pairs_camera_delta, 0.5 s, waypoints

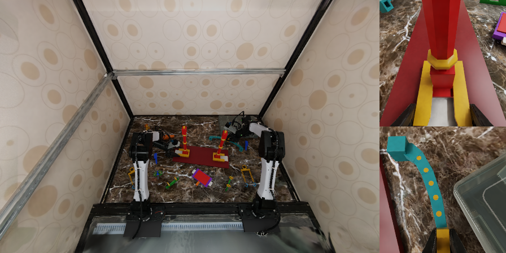R 287 93 1040, -61 39 69, 50 -50 71, 12. L -79 182 991, 87 40 29, -14 76 -63, 58. Camera 897, 0 -65 -76

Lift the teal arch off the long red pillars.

R: position x=+0 y=-1 z=+3 rotation rx=+2.1 ry=+0.8 rz=-0.1 grip=-12 | L: position x=-17 y=+1 z=+0 rotation rx=+0.4 ry=-2.3 rz=+1.3 grip=-15
